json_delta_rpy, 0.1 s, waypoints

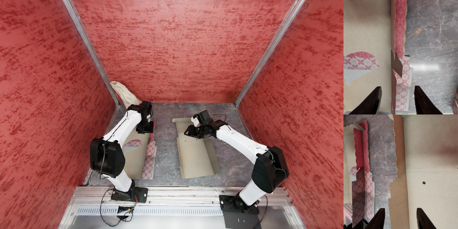R 344 -20 131, 22 54 -82, 11 -84 -53, 42. L 331 250 139, 8 -3 -100, 10 -99 4, 44. Camera -43 67 800, 63 4 -77, 8 -100 1

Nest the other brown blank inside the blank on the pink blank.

{"right": {"position": {"x": 24.4, "y": -37.2, "z": -15.2}, "rotation": {"roll": -2.8, "pitch": 2.3, "yaw": 2.6}, "grip": 0.47}, "left": {"position": {"x": 18.4, "y": -44.0, "z": -0.7}, "rotation": {"roll": 0.1, "pitch": 1.0, "yaw": 0.7}}}
